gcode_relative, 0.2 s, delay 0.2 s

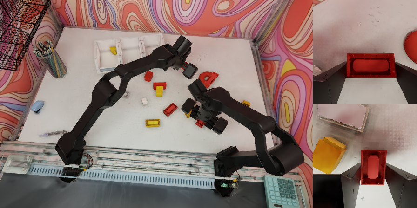R 189 -217 36, 11 -8 -99, -53 -85 1, 27. L 470 -124 74, 55 -36 -75, -60 -80 -6, 59. Camera -159 -29 811, 47 2 -88, 8 -100 2

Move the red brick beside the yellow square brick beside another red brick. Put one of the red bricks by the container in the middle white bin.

T1 G91 G1 X-13.4 Y42.4 Z-25.9 A-0.1 B0.2 C-6.7 S0.0
T2 G91 G1 X24.1 Y52.8 Z7.0 A8.0 B-1.3 C-4.3 S19.1
